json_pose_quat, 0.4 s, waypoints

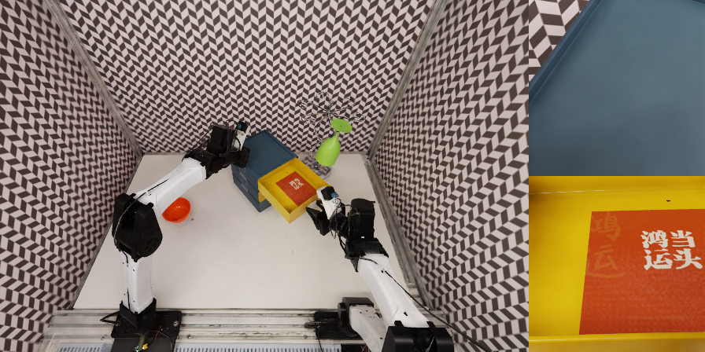R 310 -214 191, 75 56 -35, 60 -80 -1, 38. L 523 21 235, 73 -39 -57, -47 -88 0, 5. Camera -118 -63 870, 64 1 -77, 1 -100 -1
{"right": {"position": [0.310, -0.214, 0.191], "rotation": [0.183, -0.781, -0.259, -0.538], "gripper": 0.038}, "left": {"position": [0.523, 0.021, 0.235], "rotation": [0.111, 0.859, -0.216, 0.450], "gripper": 0.005}}

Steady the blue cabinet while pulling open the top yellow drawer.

{"right": {"position": [0.302, -0.215, 0.191], "rotation": [0.186, -0.782, -0.260, -0.535], "gripper": 0.000}, "left": {"position": [0.510, 0.027, 0.209], "rotation": [0.108, 0.867, -0.220, 0.434]}}
